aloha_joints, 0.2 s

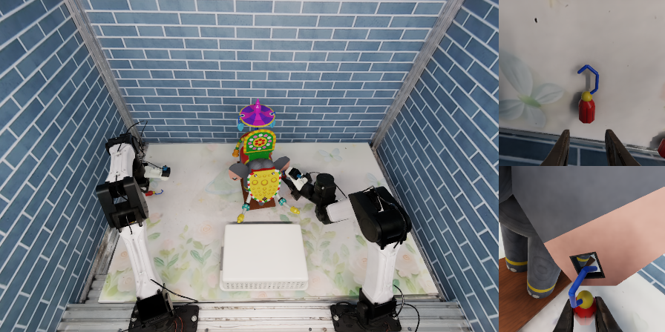R joints 15 119 51 56 -28 -26, 476 -99 96, 72 67 -19, 68 -64 35, 19. L joints 20 142 132 -80 0 98, 452 468 58, 1 0 -100, -98 -20 -1, 35. Camera -123 63 882, 64 -2 -77, -1 -100 1
[0.348, 2.476, 2.306, -1.391, 0.000, 1.716, 0.38, 0.269, 2.074, 0.888, 0.975, -0.484, -0.461, 0.21]

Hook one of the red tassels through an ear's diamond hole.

[0.348, 2.476, 2.306, -1.391, 0.000, 1.716, 0.38, 0.266, 2.057, 0.864, 0.968, -0.493, -0.480, 0.08]
